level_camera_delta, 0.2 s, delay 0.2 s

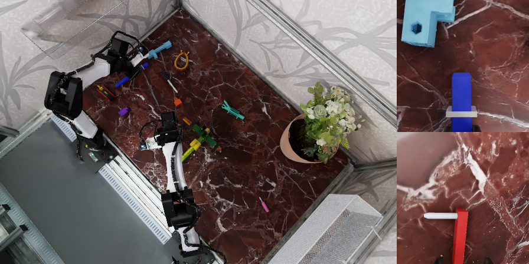R -152 1112 209, -32 94 15, -26 -24 93, 30. L -280 1128 547, 32 90 30, 65 2 -76, 14. Camera 1166, 0 98 21, 100 0 0

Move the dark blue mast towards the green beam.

R500500500500500500501 L519483446496542507486
